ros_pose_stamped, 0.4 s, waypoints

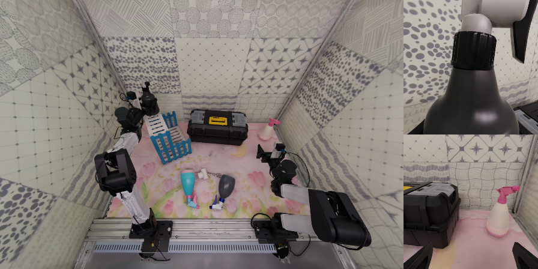R 376 -325 179, 100 0 -2, 0 -100 0, 94. L 570 348 366, 87 -44 24, -45 -89 2, 65. Camera -46 61 801, 64 0 -77, 0 -100 0
right_pose: {position: {x: 0.3765, y: -0.3250, z: 0.1787}, orientation: {x: 0.714, y: 0.000, z: 0.700, w: 0.000}}
right_gripper: {position: 0.0937}
left_pose: {position: {x: 0.5701, y: 0.3475, z: 0.3661}, orientation: {x: 0.601, y: -0.136, z: 0.764, w: 0.191}}
left_gripper: {position: 0.0650}

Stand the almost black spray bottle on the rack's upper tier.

right_pose: {position: {x: 0.3762, y: -0.3249, z: 0.1786}, orientation: {x: 0.714, y: 0.000, z: 0.700, w: 0.000}}
right_gripper: {position: 0.0938}
left_pose: {position: {x: 0.5613, y: 0.3563, z: 0.3618}, orientation: {x: 0.577, y: -0.130, z: 0.786, w: 0.179}}
left_gripper: {position: 0.0545}
